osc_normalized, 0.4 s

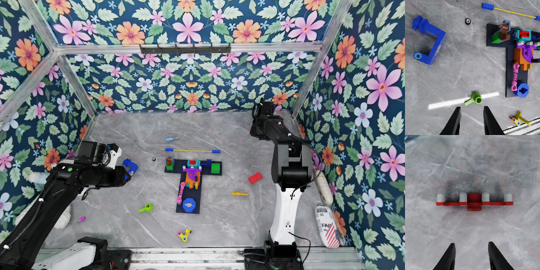R 529 -343 70, 47 -16 -87, -36 -93 -3, 39. L 246 230 172, 39 -29 -87, -7 -95 29, 27. Camera -119 -67 883, 62 1 -78, 0 -100 -1

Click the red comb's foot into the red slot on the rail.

[0.038, -0.016, -0.053, -0.004, 0.010, -0.014, 0.17, 0.006, 0.087, 0.022, -0.050, -0.043, 0.005, 0.40]
